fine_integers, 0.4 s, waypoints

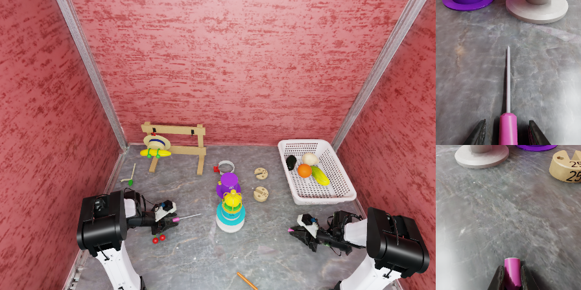R 268 -245 13, 38 79 -47, 90 -44 0, 13. L 309 245 13, 25 -80 -54, -95 -30 0, 36. Camera -97 72 888, 69 0 -72, 1 -100 2
26783,-24509,1263,-19602,-12248,-11691,1308,30897,24493,1300,18941,-13937,10309,3624

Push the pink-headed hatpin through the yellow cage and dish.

26780,-24559,1340,-19625,-12196,-11750,252,30958,24425,1382,18779,-13972,10326,271
